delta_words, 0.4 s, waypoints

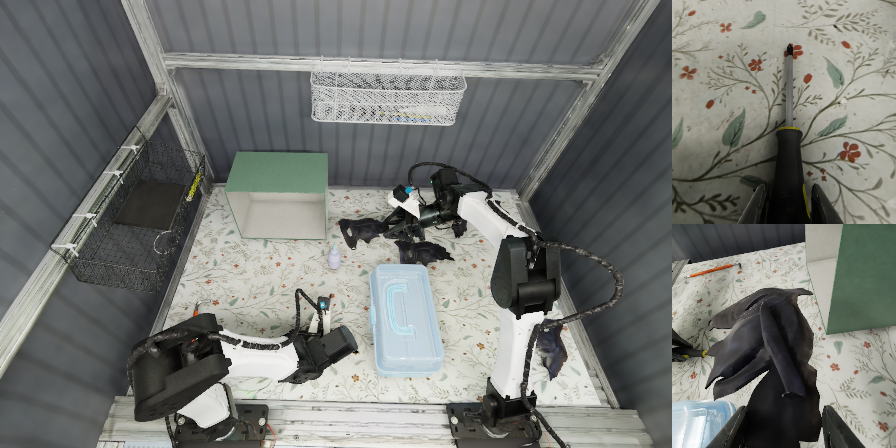R 147 704 549, -87 48 1, 9 13 99, 45. L -29 856 314, 10 76 64, 99 0 -15, 26. Camera 877, 1 78 62, 100 -1 0

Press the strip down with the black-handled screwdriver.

R right 0 tipaway 0 close 11 L left 2 up 27 near 1 tipaway 0 close 11
